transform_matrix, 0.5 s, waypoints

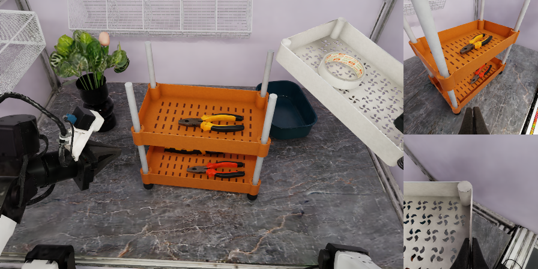R 133 -419 376, 52 -63 -58, -83 -53 -17, 2. L 182 175 266, 59 -73 -34, -77 -63 0, 0. Camera -249 -4 768, 69 -1 -72, 0 -100 1
right matrix: 0.207 -0.830 0.518 0.133 -0.570 -0.532 -0.626 -0.419 0.795 -0.166 -0.583 0.376; gripper: 0.002
left matrix: 0.217 -0.774 0.594 0.182 -0.263 -0.633 -0.728 0.175 0.940 0.002 -0.341 0.266; gripper: 0.000

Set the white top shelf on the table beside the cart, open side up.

right matrix: 0.004 -0.975 0.223 0.106 -0.608 -0.180 -0.773 -0.435 0.794 -0.133 -0.594 0.243; gripper: 0.000
left matrix: 0.217 -0.775 0.594 0.182 -0.263 -0.632 -0.729 0.175 0.940 0.002 -0.341 0.266
